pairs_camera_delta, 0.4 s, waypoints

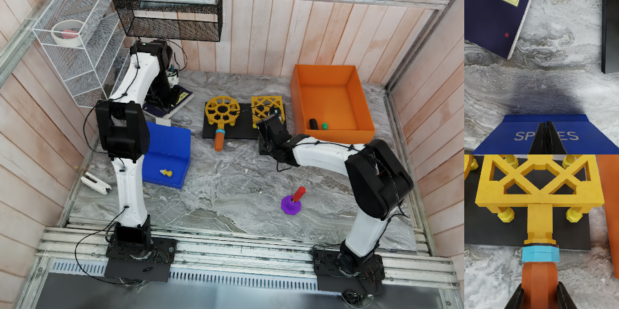R 134 -48 991, -1 -21 98, 100 -3 1, 28. L -219 -151 973, 0 48 88, 98 19 -10, 0. Camera 894, 1 -52 -85

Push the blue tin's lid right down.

R: position x=-1 y=-1 z=+0 rotation rx=+0.0 ry=-0.4 rz=+0.2 grip=-28 | L: position x=+0 y=+1 z=-2 rotation rx=-0.5 ry=+0.1 rz=+0.1
